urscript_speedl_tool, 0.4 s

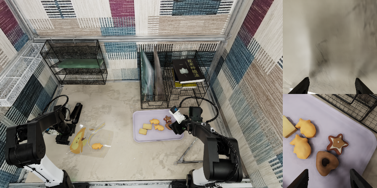R 182 843 460, -43 74 52, 77 0 64, 63. L -443 888 391, -3 100 0, 11 1 99, 70. Camera 909, -1 77 63, 100 2 0

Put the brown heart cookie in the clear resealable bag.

speedl(in_tool([0.000, 0.000, 0.000, 0.00, 0.00, 0.00]), a=5) # right
rq_move(79) # right
speedl(in_tool([0.000, 0.000, 0.000, 0.00, 0.00, 0.00]), a=5) # left
rq_move(62) # left
